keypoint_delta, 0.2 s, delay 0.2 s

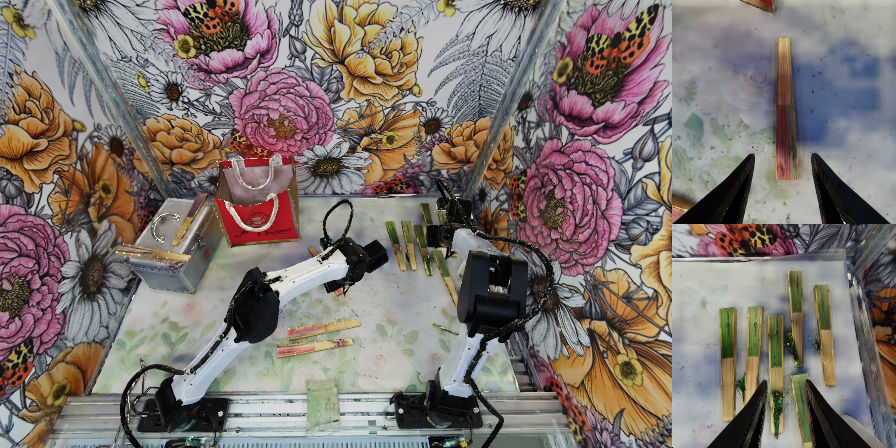R 318 780 611, 1 78 62, 100 0 -1, 39. L -6 820 487, -25 87 43, 87 1 49, 59. Camera 878, 0 76 65, 100 0 0

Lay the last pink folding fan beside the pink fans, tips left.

R487466441492480521501480523 L500500500504500502496500497
